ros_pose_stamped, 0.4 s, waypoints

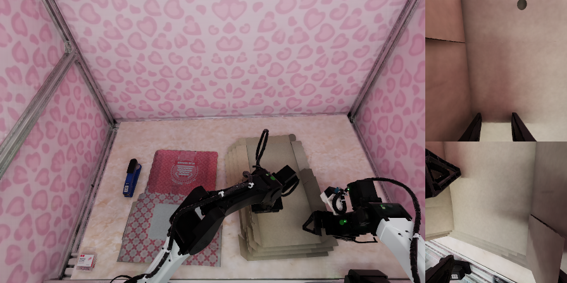R 178 -234 91, 21 46 -86, -2 -88 -47, 89. L 290 -90 26, 20 -8 -98, 1 -100 8, 32. Camera -100 65 897, 63 2 -78, -3 -100 -5
right_pose: {position: {x: 0.1779, y: -0.2338, z: 0.0907}, orientation: {x: -0.964, y: 0.033, z: -0.099, w: 0.243}}
right_gripper: {position: 0.0890}
left_pose: {position: {x: 0.2895, y: -0.0896, z: 0.0256}, orientation: {x: 0.994, y: 0.007, z: 0.098, w: 0.041}}
left_gripper: {position: 0.0315}

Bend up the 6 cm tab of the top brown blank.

right_pose: {position: {x: 0.1822, y: -0.2309, z: 0.0985}, orientation: {x: -0.961, y: 0.030, z: -0.112, w: 0.252}}
left_pose: {position: {x: 0.2885, y: -0.0897, z: 0.0176}, orientation: {x: 0.995, y: 0.007, z: 0.093, w: 0.035}}
left_gripper: {position: 0.0314}
